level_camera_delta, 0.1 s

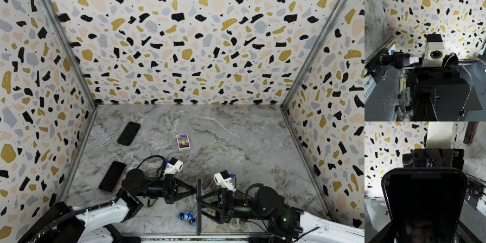R 68 632 211, -99 5 9, 5 100 -2, 74. L 41 658 264, 99 -7 -10, -7 -100 1, 0. Camera 889, 1 76 65, 100 -1 0

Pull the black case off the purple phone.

R500498500501501501482 L500500500
